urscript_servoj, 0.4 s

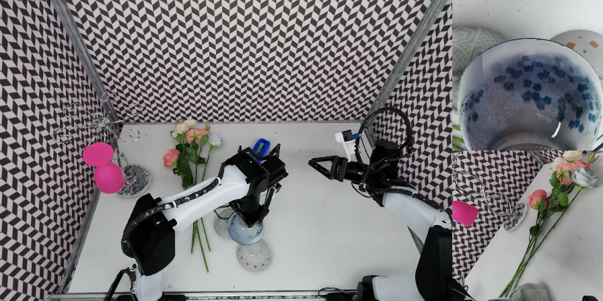R joints -7 81 47 7 -69 19, 351 -185 230, 43 89 -17, 57 -41 -71, 60. L joints -53 106 96 -78 0 -1, 212 24 151, 1 -2 -100, -79 -61 0, 44. Camera -111 82 873, 62 0 -78, -1 -100 -1
servoj([-0.1209, 1.4084, 0.8120, 0.1145, -1.2096, 0.3310]) # right
rq_move(92) # right
servoj([-0.9255, 1.8461, 1.6732, -1.3643, -0.0005, -0.0188]) # left
rq_move(134) # left

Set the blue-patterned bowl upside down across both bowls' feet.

servoj([-0.9230, 1.8480, 1.6650, -1.3805, -0.0035, -0.0166]) # left
rq_move(255) # left
